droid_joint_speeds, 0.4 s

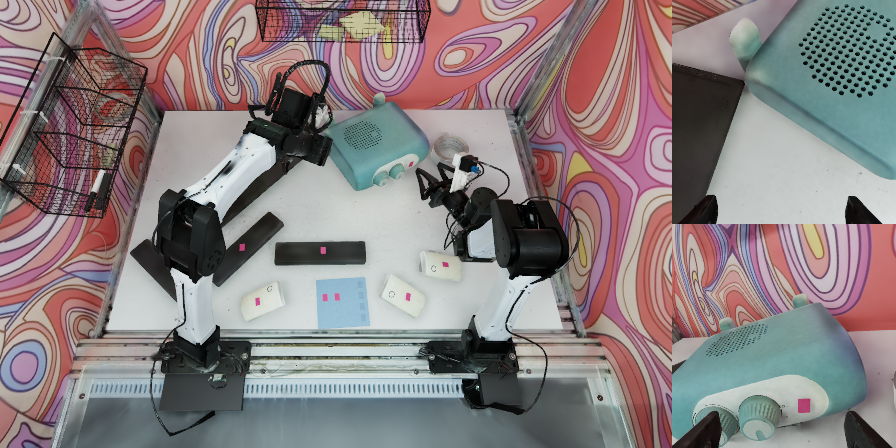R joints -1 110 30 78 -30 18, 434 -233 133, 88 47 -3, 44 -84 -31, 70. L joints -28 116 104 -40 1 -1, 476 59 177, 54 -29 -79, -45 -89 2, 69. Camera -142 -2 945, 46 1 -89, 0 -100 -1

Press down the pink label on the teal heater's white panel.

[0.00, -0.03, 0.00, -0.03, 0.00, 0.00, 0.24, 0.03, -0.06, -0.06, -0.05, 0.01, 0.00, 0.24]
